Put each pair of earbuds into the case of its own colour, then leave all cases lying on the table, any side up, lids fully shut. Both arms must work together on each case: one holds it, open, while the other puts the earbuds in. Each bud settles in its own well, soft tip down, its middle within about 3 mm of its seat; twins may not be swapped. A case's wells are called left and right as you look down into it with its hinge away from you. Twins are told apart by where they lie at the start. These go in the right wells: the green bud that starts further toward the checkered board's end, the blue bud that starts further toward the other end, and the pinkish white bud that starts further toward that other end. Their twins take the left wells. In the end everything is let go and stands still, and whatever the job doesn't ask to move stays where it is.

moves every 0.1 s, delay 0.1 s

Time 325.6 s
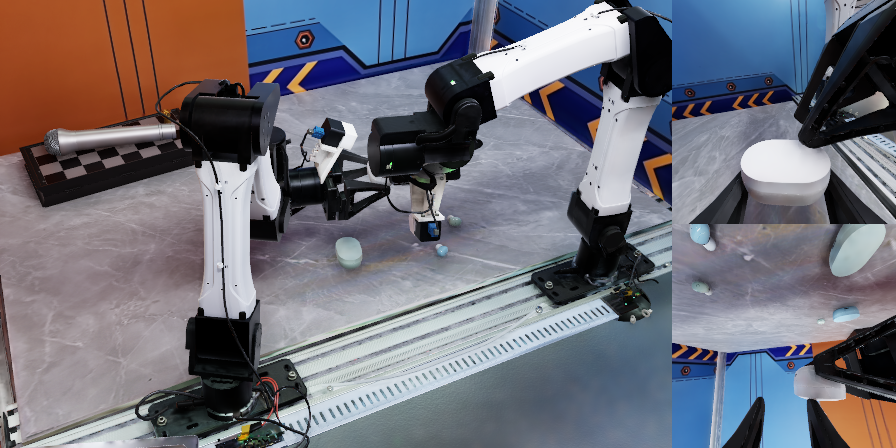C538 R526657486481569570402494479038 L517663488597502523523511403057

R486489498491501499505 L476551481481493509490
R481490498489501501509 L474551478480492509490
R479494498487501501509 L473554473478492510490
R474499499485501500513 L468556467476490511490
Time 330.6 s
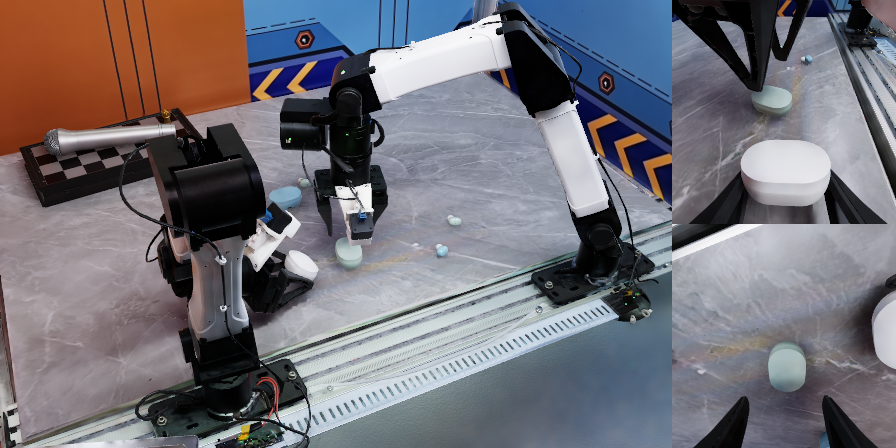C538 R505681480500600501401500486059 L486689463576541550554502416057

R500522500499498499500 L501512499
R501523501 L501511498
R500521501 L502510497
R501522502 L502510496
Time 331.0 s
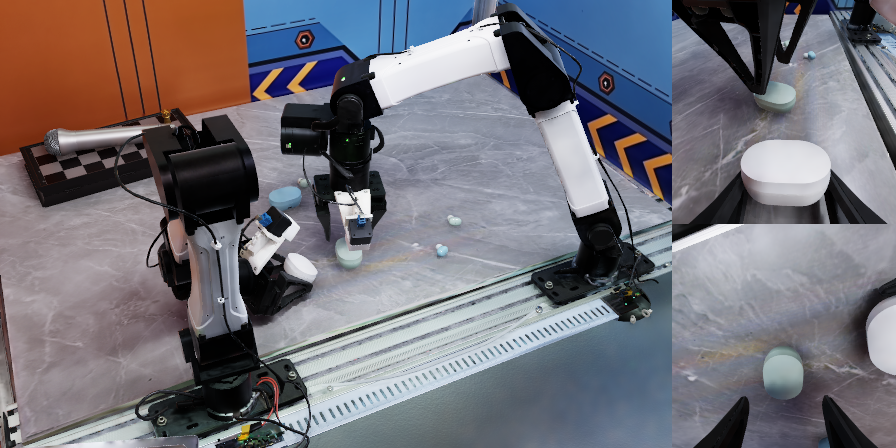C538 R505684480498600500401499486060 L486692464576541550554503416057

R502522501 L502509496
R503524501500498497500 L502510495
R504525501500498497500 L503510495
R504524502500499496500 L503509494
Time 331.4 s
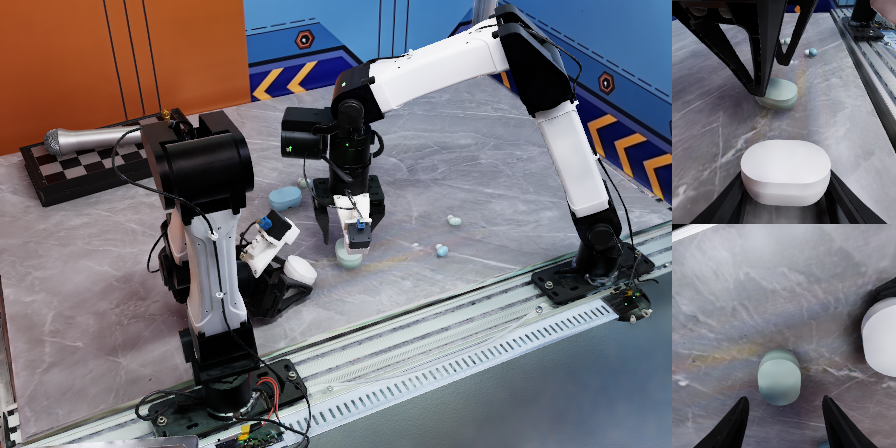C538 R504686480497600500401497485060 L486693464576541550554503416057

R504520501500499496500 L503506494
R503518501500499496500 L502505495
R504518502500499496500 L502505495
R505518501500499496500 L503505494
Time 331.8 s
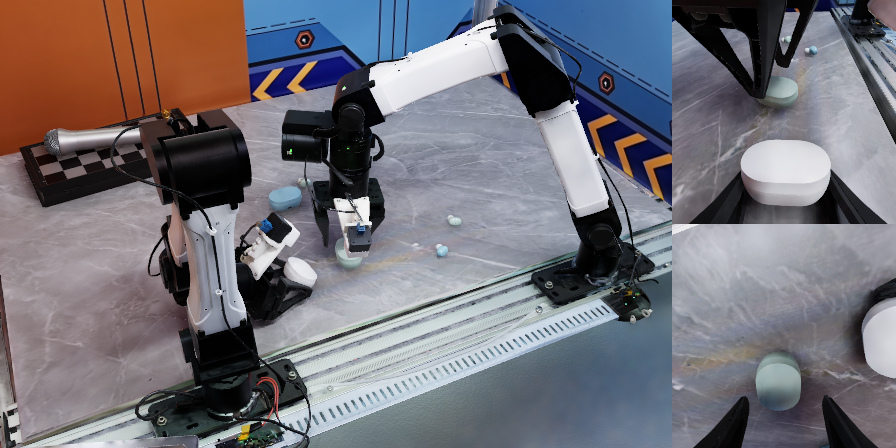C538 R504687480496600500401496485060 L486694464576541551554504416057

R505518501500499495500 L503505494
R505516501500499496500 L503504494
R504510501500499497500 L502502496
R502503501 L501501498
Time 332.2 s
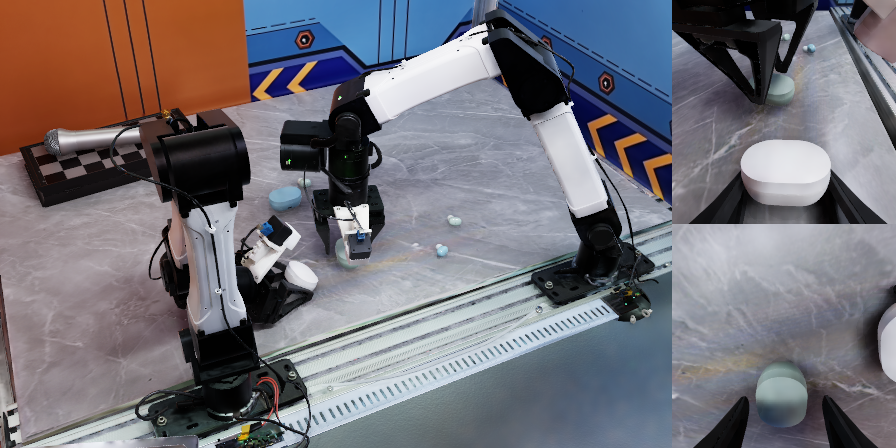C538 R505692480500600500401500484060 L487695463576541550554502416057

hold
hold
hold
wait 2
R500499501500500500495 L500500500500500500520
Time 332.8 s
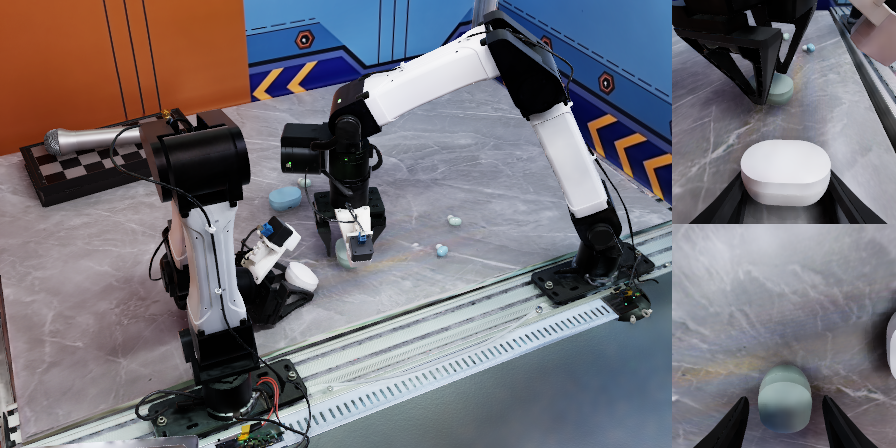C538 R505692480500600500401500484059 L487695463576541550554502416060

R500499501500500500495 L500500500500500500520
R500499501500500500493 L500500500500500500515
R500499500500500500493
R499499500500500500493
